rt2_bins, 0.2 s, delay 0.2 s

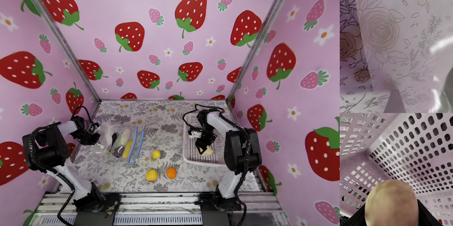R 250 -257 92, -34 0 -94, 67 -70 -24, 65. L 329 425 19, 9 -18 -98, 0 -98 18, 0. Camera -51 -55 796, 64 0 -77, -1 -100 0

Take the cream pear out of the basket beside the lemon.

0 128 128 137 129 121 128 93 128 128 128 128 128 128 254
